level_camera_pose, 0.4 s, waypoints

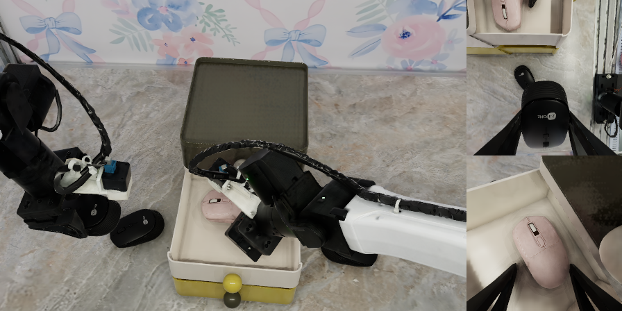R 22 674 397, -37 80 47, 59 -19 78, 78. L -221 599 357, 32 95 -3, -8 -1 -100, 59. Camera 778, -1 79 61, 100 1 0
R506669349463580547559481578078 L445650339532595497492499400059

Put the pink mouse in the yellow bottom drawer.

R506669345461586533547488587078 L445650339532595497492499400054
